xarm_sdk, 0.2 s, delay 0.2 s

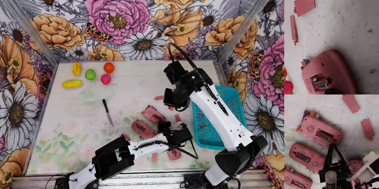R 316 -138 219, 12 10 -99, -22 -97 -13, 9. L 291 -113 33, 76 9 -65, -64 -10 -76, 0. Camera 31 6 843, 48 -2 -88, -3 -100 1
right.set_servo_cartesian([315.6, -137.6, 218.8, -172.6, -5.2, -13.3])
right.set_gripper_position(84)
left.set_servo_cartesian([291.4, -113.1, 32.8, -130.4, -0.9, -82.5])
left.set_gripper_position(0)

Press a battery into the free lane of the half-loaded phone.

right.set_servo_cartesian([335.7, -99.7, 211.9, -170.5, -7.0, 9.3])
right.set_gripper_position(0)
left.set_servo_cartesian([285.9, -107.6, 12.4, -132.8, 1.9, -83.0])
